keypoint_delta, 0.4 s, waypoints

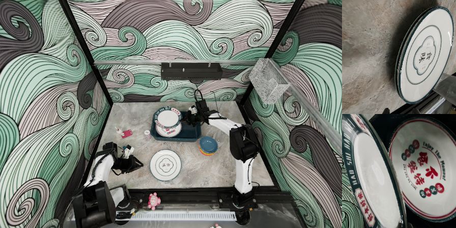R 73 756 579, -75 61 27, 58 79 -17, 3. L -178 801 287, 69 71 16, 68 -71 18, 23. Camera 884, 0 76 65, 100 0 0

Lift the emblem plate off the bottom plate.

R503509503500505489495498490 L501499501501499499494505497
